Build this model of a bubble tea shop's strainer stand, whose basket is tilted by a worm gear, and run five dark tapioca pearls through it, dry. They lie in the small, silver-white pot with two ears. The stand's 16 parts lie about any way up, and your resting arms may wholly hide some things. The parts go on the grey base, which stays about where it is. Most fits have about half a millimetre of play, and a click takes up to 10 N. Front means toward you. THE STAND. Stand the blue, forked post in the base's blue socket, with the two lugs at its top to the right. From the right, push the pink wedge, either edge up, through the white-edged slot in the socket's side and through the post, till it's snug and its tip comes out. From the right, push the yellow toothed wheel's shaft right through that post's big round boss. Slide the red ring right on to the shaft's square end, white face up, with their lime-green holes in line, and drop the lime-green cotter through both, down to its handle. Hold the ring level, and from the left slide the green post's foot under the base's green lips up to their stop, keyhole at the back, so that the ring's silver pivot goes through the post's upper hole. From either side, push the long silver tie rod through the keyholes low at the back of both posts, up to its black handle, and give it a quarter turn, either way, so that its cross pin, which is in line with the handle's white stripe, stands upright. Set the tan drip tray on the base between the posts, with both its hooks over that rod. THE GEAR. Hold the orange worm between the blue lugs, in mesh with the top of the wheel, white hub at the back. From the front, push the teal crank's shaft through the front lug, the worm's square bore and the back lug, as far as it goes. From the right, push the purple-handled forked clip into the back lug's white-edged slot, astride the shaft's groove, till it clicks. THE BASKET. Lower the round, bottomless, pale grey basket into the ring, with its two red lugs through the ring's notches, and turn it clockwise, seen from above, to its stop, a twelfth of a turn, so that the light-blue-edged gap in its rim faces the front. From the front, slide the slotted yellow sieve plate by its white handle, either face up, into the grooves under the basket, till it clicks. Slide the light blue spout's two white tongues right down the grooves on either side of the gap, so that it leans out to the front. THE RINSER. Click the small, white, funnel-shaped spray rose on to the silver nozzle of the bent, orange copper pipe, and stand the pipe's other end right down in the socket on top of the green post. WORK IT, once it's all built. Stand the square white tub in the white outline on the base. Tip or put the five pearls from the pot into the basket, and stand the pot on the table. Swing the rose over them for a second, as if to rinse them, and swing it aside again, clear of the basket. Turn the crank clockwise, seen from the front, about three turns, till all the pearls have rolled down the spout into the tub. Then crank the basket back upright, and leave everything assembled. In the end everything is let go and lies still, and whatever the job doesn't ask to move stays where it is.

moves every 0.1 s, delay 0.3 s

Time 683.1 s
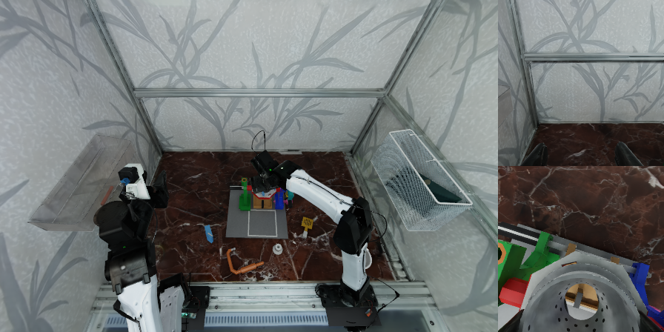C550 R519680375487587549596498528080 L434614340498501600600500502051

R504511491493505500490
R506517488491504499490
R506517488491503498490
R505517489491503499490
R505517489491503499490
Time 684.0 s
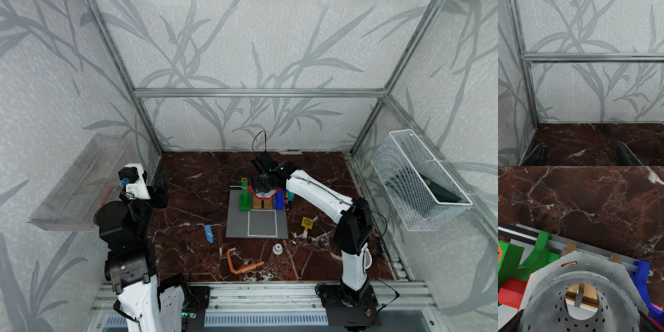C550 R519680375488587548597499526080 L434614340498501600600500502051

R499502498498500500490
R499502501499499499490
R499502501
R499502501
R499502500
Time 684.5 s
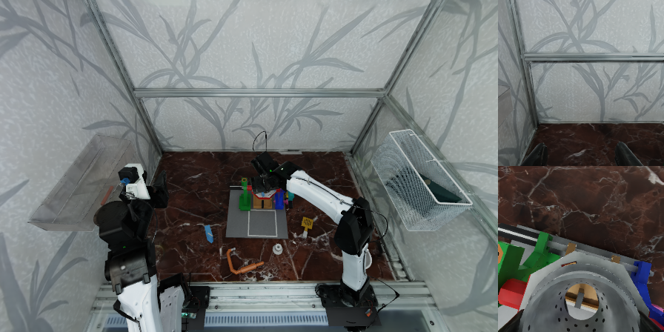C550 R519681375487586549597500526080 L434614340498501600600500502051

R499502500
R499502500
R499502500
R499502500
R499502500
R499502500
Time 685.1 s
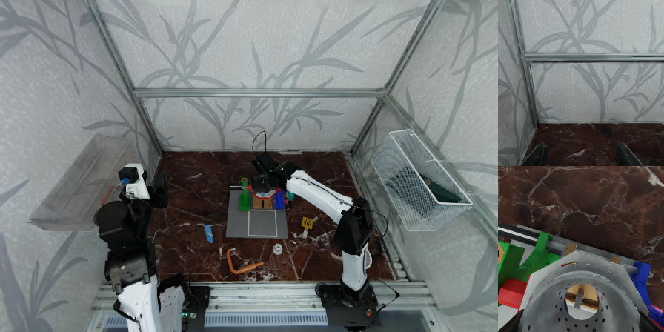C550 R519680375487586549596499527080 L434614340498501600600500502051

R499502500
R499502500
R499502500
R499502500
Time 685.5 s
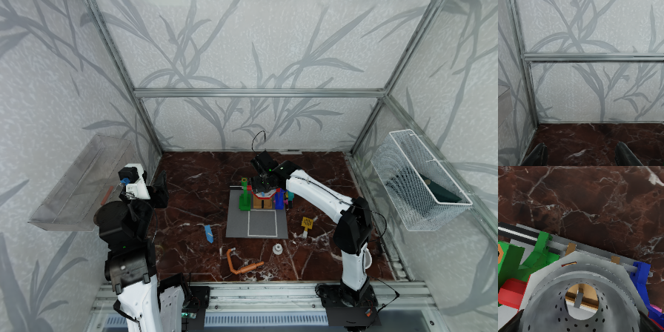C550 R519680375488587548596499527080 L434614340498501600600500502051

R499502500
R500502500
R499502499
R499502499
R499502499
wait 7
R506502499500508499490
R510502499499515497490
R511502499499515497490
R512502498499517496490
R512502497500520496490
R512502496499522495490
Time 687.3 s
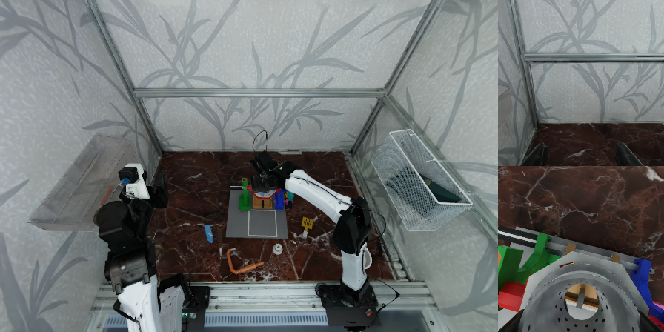C550 R519681375488587548597501523080 L434614340498500600600500502051

R513502496499524495490
R512502496499523496490
R512501496499522496490
R512501495499522496490
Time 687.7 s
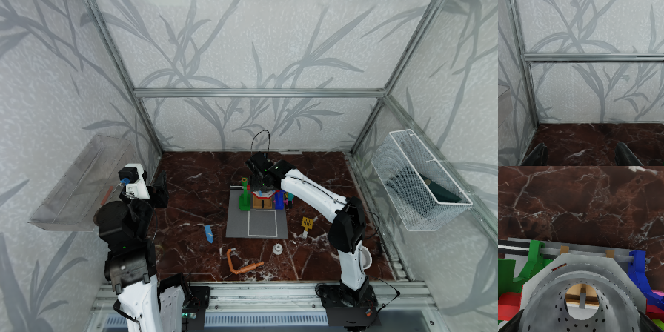C550 R519681375497587549600500505080 L434614340498500600600500502051

R512501494499523495490
R509500496500519496490
R507500497500516497490
R504499499500513499490
